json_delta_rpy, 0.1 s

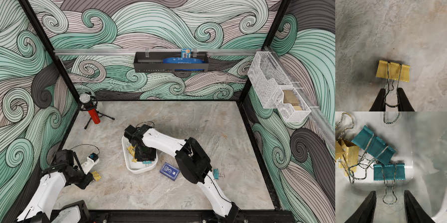R 269 52 56, 2 3 -100, 4 -100 -2, 37. L 177 324 47, 29 -13 -95, -49 -87 -3, 18. Camera -134 -60 893, 66 0 -75, 0 -100 0

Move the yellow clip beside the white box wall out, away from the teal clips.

{"left": {"position": {"x": 0.1, "y": -0.2, "z": 0.4}, "rotation": {"roll": -0.1, "pitch": 0.1, "yaw": 0.0}, "grip": 0.00}}
